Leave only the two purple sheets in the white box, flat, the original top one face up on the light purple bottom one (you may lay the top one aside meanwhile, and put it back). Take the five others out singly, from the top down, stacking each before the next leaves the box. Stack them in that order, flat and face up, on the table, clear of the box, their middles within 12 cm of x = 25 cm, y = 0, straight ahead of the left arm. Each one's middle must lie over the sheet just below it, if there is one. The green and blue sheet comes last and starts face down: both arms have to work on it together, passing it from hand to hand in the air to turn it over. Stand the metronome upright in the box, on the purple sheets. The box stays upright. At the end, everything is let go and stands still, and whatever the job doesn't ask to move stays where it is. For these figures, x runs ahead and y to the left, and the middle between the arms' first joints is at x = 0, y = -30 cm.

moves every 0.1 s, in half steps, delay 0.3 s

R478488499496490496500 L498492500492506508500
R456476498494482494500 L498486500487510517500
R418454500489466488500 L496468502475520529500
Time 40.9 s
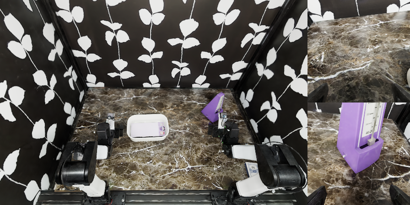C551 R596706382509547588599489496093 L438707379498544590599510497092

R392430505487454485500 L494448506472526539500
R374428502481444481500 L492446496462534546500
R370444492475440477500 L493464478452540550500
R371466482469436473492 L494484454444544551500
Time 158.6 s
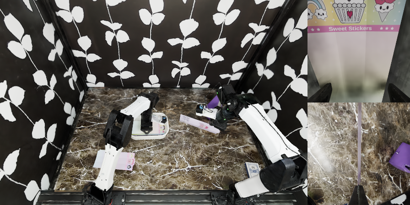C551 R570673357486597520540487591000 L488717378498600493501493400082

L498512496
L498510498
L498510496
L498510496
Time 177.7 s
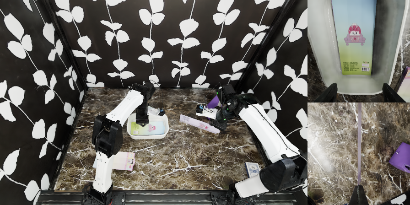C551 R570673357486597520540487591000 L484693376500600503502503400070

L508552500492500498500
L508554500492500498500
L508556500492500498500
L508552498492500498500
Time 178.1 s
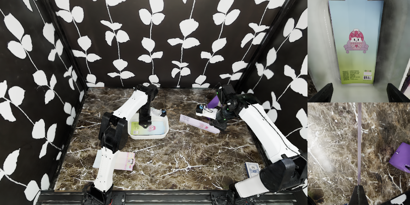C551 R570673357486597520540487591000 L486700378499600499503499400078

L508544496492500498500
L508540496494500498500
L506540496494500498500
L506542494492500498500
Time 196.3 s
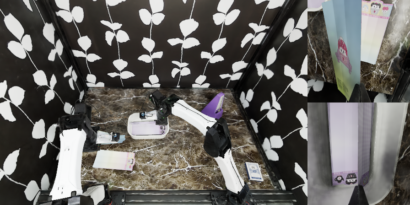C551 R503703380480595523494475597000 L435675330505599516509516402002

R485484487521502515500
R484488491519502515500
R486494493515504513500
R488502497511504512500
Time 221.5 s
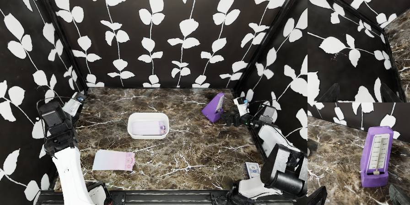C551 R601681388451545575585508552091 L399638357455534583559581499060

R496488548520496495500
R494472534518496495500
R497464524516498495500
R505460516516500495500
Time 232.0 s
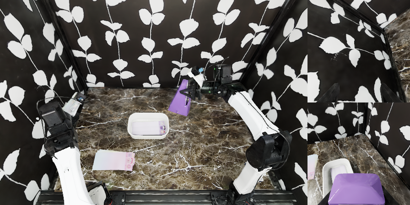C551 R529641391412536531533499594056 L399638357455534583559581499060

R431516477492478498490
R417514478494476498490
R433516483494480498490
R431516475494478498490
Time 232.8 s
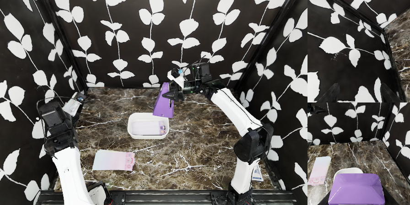C551 R506641385407536512513498599056 L399638357455534583559581499060

R441542475492480496490
R451540482492484496490
R457546488494486496490
R467546489494490498490
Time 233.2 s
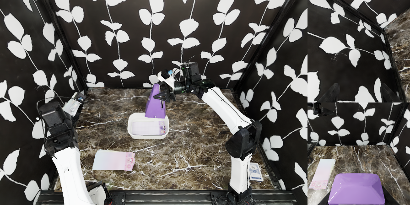C551 R495642382407535504503498600056 L399638357455534583559581499060

R474544493496492500490
R476544493498492500490
R480542495496494498490
R482536495496494498490
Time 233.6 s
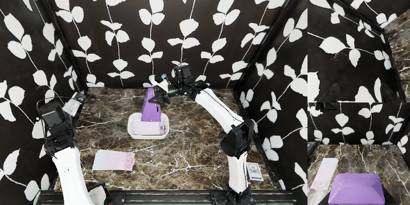C551 R490647380407536500499499600056 L399638357455534583559581499060

R484536497496494498490
R484542499496494498490
R484546499494494498490
R484548497494494498490
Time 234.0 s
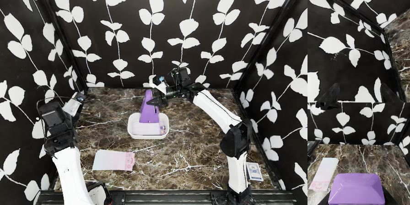C551 R488650380407536499498498600056 L399638357455534583559581499060

R484546497494494498490
R488536495494494498490
R490530496494496498490
R492526496494496498490
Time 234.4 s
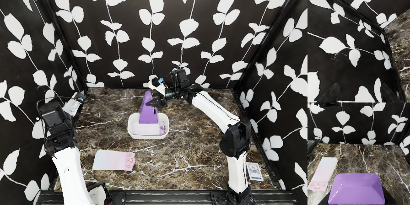C551 R487653380407536498497498600056 L399638357455534583559581499060

R492526496494496498490
R492524494494496496490
R492524494494496496490
R494522494494496496490
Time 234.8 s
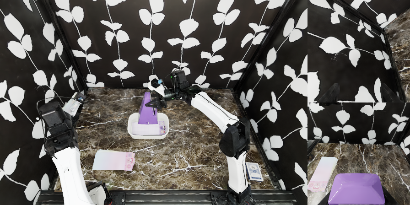C551 R487654380407536498497498600056 L399638357455534583559581499060

R496516496496496498490
R500508496
R502498496
R502496496
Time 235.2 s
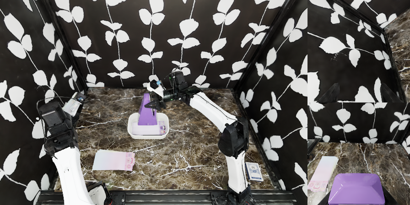C551 R485657380407537496496500600056 L399638357455534583559581499060

R502496498
R502496498
R502494500
R502494500
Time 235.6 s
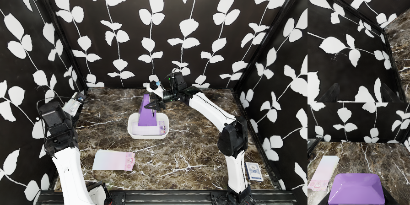C551 R485657379407537495495500600056 L399638357455534583559581499060

R502494500
R502494500
R502494500
R502512500
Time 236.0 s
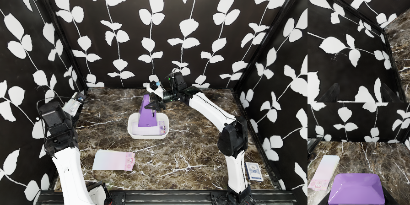C551 R486658379407537495495501600056 L399638357455534583559581499060

R502530500
R502552502
R502556502
R500532504506502504490
R498518506508502506490
R498512508510502506490
R498514506508502506490
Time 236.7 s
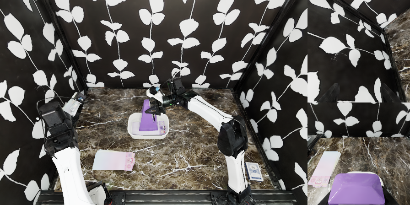C551 R486669378408539493495505600056 L399638357455534583559581499060

R500516504506502504490
R500512504506502504490
R500508504506502504490
R500510504
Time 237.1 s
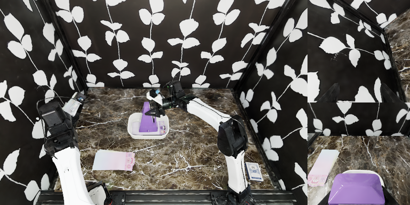C551 R486672379408538494495503600056 L399638357455534583559581499060

R500512504
R502514504
R500510504
R500506504
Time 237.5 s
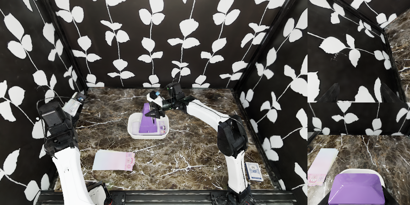C551 R486674379407537494495502600056 L399638357455534583559581499060

hold
hold
R502504502
hold
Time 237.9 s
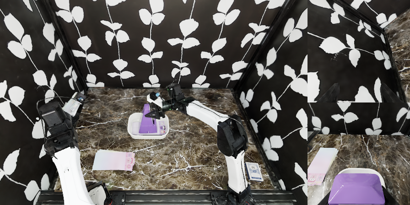C551 R486675379407537495495501600056 L399638357455534583559581499060

hold
R500494504
R500492504
R500494502
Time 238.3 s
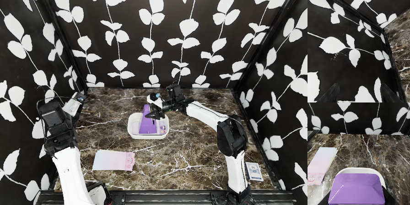C551 R486676379407537495495501600056 L399638357455534583559581499060

R502494502
R500496502
R500496500
R500496500
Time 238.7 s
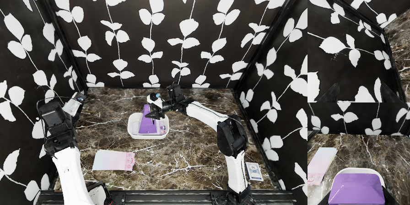C551 R486676379407537495495500600056 L399638357455534583559581499060

R502496502
R502496502
R500496500
R500496500
R500496500
R502496500
R500494500
R500496500
R500494500
R502494500
R500494500
R500496498
R500502498
R500510500
R500514500
R500520500
R500526500
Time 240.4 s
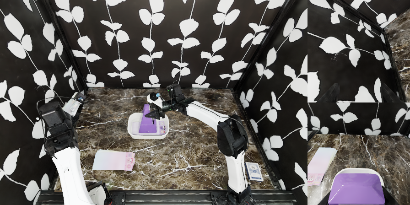C551 R486676379407536496495500600056 L399638357455534583559581499060

R500524500
R500526500
R500528502
R498528502
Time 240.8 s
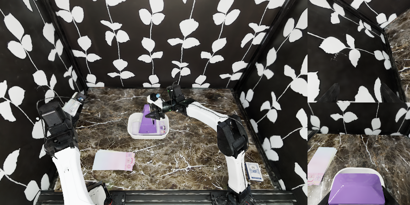C551 R486677379407536496495500600056 L399638357455534583559581499060

R498532502
R498536502
R498538502
R498540502
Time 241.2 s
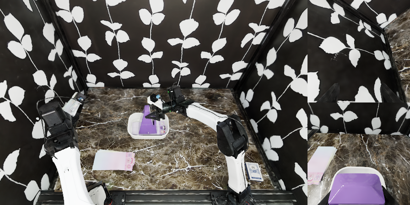C551 R486678379407536496495499600056 L399638357455534583559581499060

R498542502
R498544502
R498548502
R498552502494498496490
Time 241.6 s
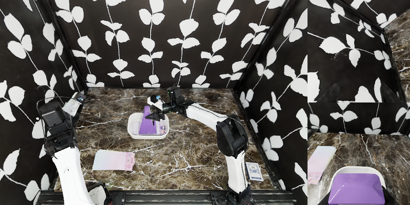C551 R486679379407536496495498600056 L399638357455534583559581499060

R498550502494498496490
R498556502494498496490
R498562502494498496490
R496564500494498496490
